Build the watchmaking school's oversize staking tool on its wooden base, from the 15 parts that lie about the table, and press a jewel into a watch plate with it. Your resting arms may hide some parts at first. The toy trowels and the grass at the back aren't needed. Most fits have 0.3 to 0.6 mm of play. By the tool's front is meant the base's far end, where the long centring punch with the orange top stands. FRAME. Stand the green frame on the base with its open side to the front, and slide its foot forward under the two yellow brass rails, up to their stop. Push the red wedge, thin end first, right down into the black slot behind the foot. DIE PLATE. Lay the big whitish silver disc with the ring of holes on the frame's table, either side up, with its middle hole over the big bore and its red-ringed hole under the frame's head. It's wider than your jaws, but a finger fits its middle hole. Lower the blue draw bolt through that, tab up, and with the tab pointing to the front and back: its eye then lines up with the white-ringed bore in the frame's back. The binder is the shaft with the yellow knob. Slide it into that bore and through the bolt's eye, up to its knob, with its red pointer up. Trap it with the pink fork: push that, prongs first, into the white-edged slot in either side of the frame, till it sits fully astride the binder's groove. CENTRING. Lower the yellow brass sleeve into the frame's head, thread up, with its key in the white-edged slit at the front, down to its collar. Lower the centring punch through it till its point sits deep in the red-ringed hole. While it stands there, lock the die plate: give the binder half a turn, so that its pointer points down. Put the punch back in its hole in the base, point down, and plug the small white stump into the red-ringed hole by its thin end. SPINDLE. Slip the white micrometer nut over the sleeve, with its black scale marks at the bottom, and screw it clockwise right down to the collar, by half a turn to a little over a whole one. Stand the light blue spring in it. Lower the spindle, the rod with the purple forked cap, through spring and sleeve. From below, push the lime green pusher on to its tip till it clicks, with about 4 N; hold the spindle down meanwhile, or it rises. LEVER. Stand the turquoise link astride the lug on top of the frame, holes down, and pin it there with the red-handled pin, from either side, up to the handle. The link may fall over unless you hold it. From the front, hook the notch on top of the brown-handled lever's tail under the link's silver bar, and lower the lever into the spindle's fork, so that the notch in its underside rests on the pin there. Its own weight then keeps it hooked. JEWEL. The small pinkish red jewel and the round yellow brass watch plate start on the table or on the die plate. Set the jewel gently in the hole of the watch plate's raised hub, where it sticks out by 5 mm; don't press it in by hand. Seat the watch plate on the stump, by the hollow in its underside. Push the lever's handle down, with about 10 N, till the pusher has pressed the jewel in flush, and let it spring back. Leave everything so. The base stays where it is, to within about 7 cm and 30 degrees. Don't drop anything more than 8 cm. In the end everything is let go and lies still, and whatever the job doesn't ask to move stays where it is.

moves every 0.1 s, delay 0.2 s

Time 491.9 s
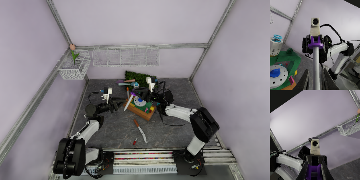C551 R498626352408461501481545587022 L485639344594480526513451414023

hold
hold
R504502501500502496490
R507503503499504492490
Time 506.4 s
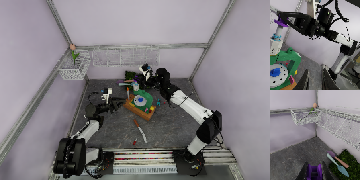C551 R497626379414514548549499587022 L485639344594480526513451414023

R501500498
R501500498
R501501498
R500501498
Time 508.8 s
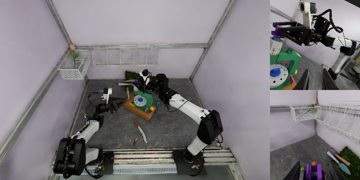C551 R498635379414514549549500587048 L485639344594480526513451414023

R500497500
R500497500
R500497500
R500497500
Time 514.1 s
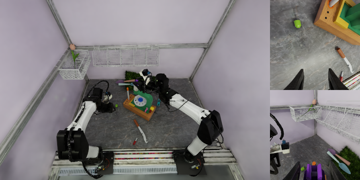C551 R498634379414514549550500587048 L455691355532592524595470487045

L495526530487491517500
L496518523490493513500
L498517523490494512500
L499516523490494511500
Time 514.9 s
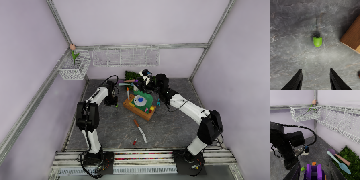C551 R498634379414514549550500587048 L454706374507599508600493501046

L504507509494499504500
L503506504495499503500
L504505502495499503500
L505504501496500502500
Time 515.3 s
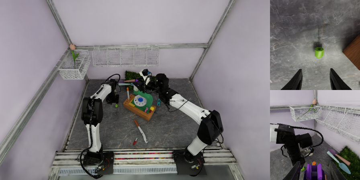C551 R498634379414514549550500587048 L454709380503600504600497503046

L506503503
L506503503
L506504504
L505503502
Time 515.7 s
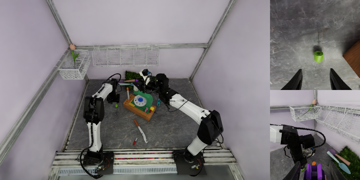C551 R498634379414514549550500587048 L455710381502600504600498503046

L505502498
L504501496
L504501496
L504501496
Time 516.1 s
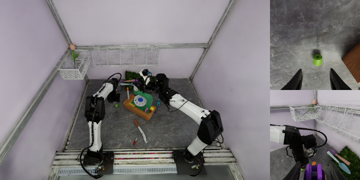C551 R498634379414514549550500587048 L455710383501600503600498503046

L504501497
L503501497
L502501497
L500501498
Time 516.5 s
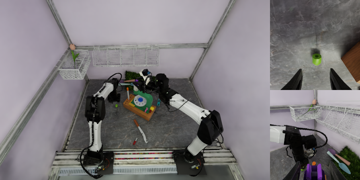C551 R498634379414514549550500587048 L456710382501600502600499503046

hold
hold
hold
hold
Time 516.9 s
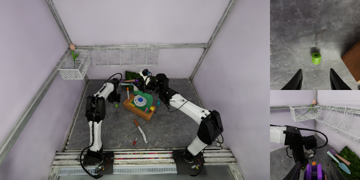C551 R498634379414514549550500587048 L456711382501600501600499503046

hold
L501504503502500499500
L501508506504500499500
L502515506504500499500
L501521503
L501520501
L501519501
L501516500500499500500
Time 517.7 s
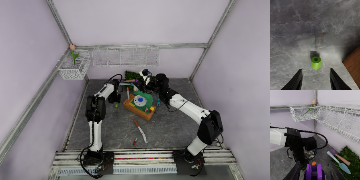C551 R498634379414514549550500587048 L456715383501600503600499503046

L501516499
L500515497
L500514495499500500500
L499514494498500500500
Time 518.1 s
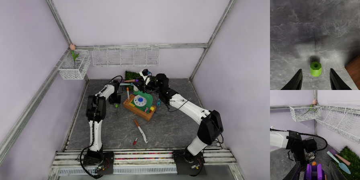C551 R498634379414514549550500587048 L456718383501600503600499504046

L500511496
L500509496
L500507496
L500506496
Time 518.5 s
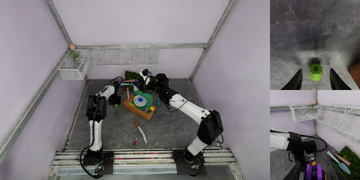C551 R498634379414514549550500587048 L456720382501600502600499504046

L500506497
L500506497
L500505497
L500503499
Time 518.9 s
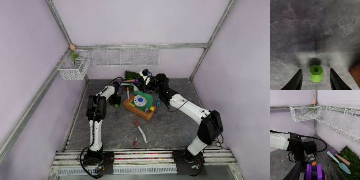C551 R498634379414514549550500587048 L456720382501600501600499504046

hold
hold
L500500500500500500494
L500500500500500500494
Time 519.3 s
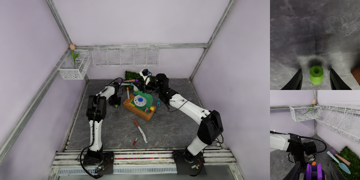C551 R498634379414514549550500587048 L456721381501600501600499504046

L500500499500500500488
L500500500500500500488
L500500499500500500488
L500499500500500500488
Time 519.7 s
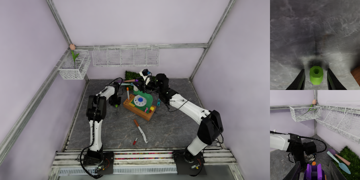C551 R498634379414514549550500587048 L456721381501600501600499504031

L500499499500500500488
L500499500500500500488
L500499500500500500489
L500499500500500500494
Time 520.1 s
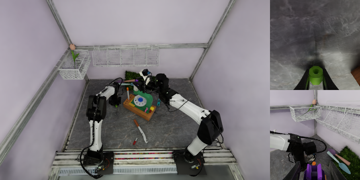C551 R498634379414514549550500587048 L456721381501600501600499504021

L500499500500500500494
L500499500500500500494
L500499500500500500504
hold
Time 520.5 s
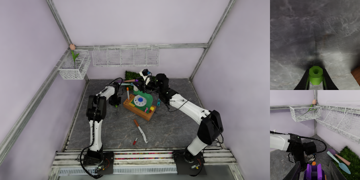C551 R498634379414514549550500587048 L456721381501600501600499504021

hold
L501493500
L501486499500501499500
L503474500505503497500
L505462502510505495500
L505453497518507493500
L505449493524509491500
L508453490526511490500
L513457495527512489500
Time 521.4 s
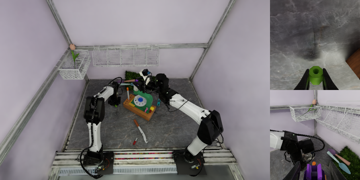C551 R498634379414514549550500587048 L457712375506599511600494499021

L519462503528512489500
L522465506528512489500
L525465510529512489500
L527463511530513489500
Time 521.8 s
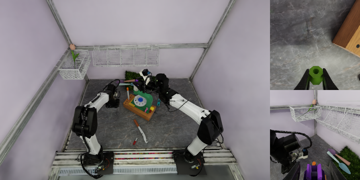C551 R498634379414514549550500587048 L460704371516595528599487490021

L528461513531513489500
L528459513531512489500
L528458513532512489500
L528457512532512489500
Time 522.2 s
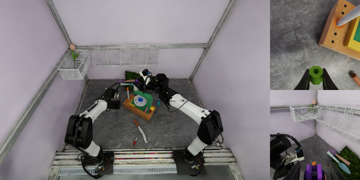C551 R498634379414514549550500587048 L466699370527585545596481477021

L528456511532513489500
L528454511533513488500
L528452510534513488500
L528450508534512488500
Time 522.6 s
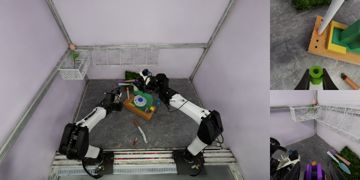C551 R498634379414514549550500587048 L474692369541568560590479462021

L528447507535512488500
L528445506535512488500
L527444505536512488500
L527443504536512488500
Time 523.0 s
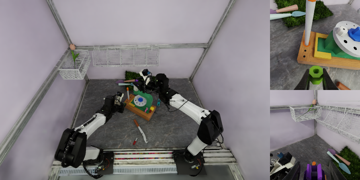C551 R498634379414514549550500587048 L481687368553549569584480450021

L526445505536512488500
L524447506536512488500
L523455509535511489500
L522463510532510490500
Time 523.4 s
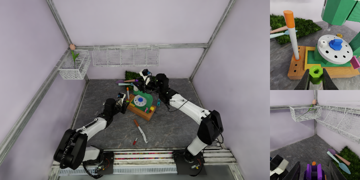C551 R498634379414514549550500587048 L487680368563530572578484439021

L521469511530509491500
L518469511529509491500
L513469508526507493500
L509471505521505494500
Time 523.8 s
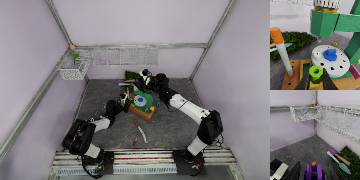C551 R498634379414514549550500587048 L493680372570513571572490431021

L506470504518503496500
L505475504515503497500
L505481504512502498500
L505484505511502498500
